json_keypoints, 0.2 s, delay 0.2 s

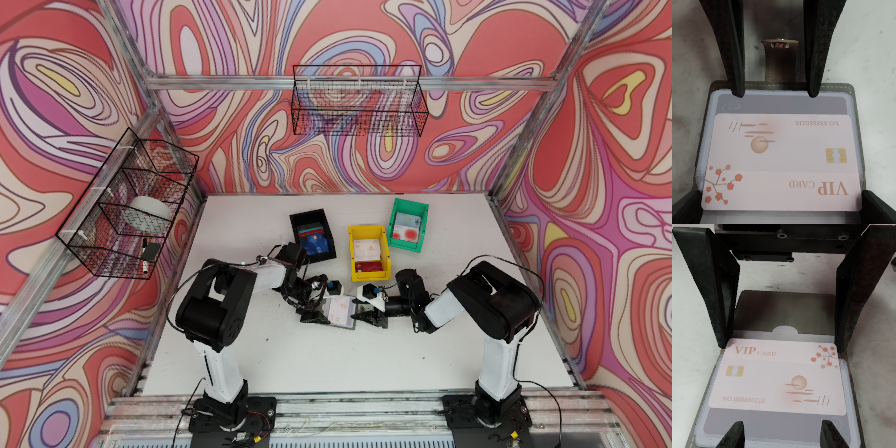R 258 -1 22, 11 92 -38, 99 -12 1, 43. L 267 78 20, -11 -69 -71, -99 15 0, 85. Camera -130 61 878, 64 -1 -77, -1 -100 0
{"right": {"points": [244.6, -111.1, 67.6, 226.9, 2.9, 22.0, 289.5, -4.4, 22.9]}, "left": {"points": [280.2, 160.9, 105.7, 215.5, 85.9, 20.1, 318.9, 69.8, 20.0]}}

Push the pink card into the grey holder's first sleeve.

{"right": {"points": [240.1, -114.6, 56.7, 222.3, -3.1, 5.1, 285.5, -12.8, 2.0]}, "left": {"points": [282.1, 153.1, 107.2, 218.9, 78.2, 22.2, 316.6, 63.1, 20.4]}}
